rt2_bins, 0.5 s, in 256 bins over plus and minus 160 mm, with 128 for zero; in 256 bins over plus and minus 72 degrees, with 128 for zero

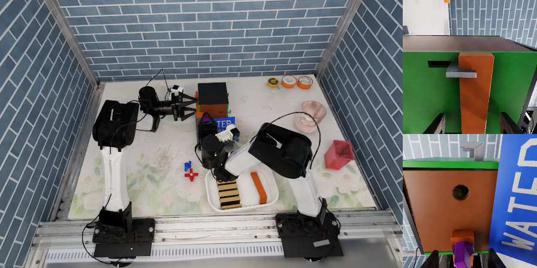R 365 17 146, 100 4 -1, -1 0 -100, 49. L 438 59 145, 4 -100 0, 1 0 100, 59. Camera -179 35 836, 57 0 -82, -3 -100 -2

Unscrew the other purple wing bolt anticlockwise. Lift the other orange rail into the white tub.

0 129 128 128 128 128 128 232 128 128 128 128 128 128 204
